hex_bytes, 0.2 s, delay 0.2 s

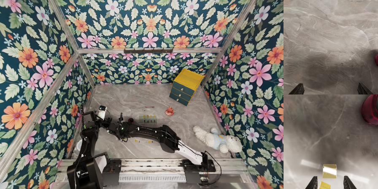R -135 868 316, -10 94 32, 96 0 29, 34. L -269 782 406, 20 66 73, 97 -1 -25, 70. Camera 906, -1 78 63, 100 1 0

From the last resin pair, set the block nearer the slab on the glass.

8087E3847800800800A0E8008008008008008003C3
